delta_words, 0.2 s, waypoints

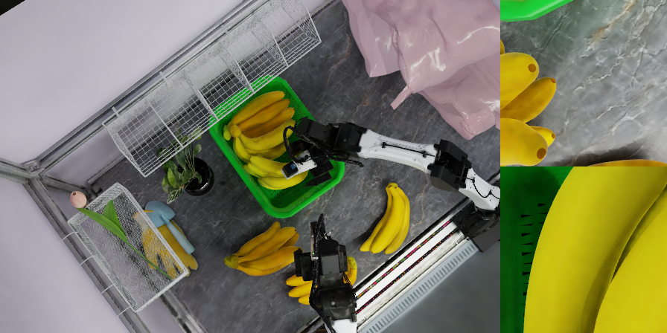R 134 1523 209, -47 81 -34, -51 7 86, 91. L 162 1393 -17, -7 90 42, 99 1 13, 83. Camera 1587, 0 99 14, 100 0 0

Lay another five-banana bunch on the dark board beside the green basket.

R left 7 down 12 away 2 tipaway 1 cw 1 L right 0 open 1
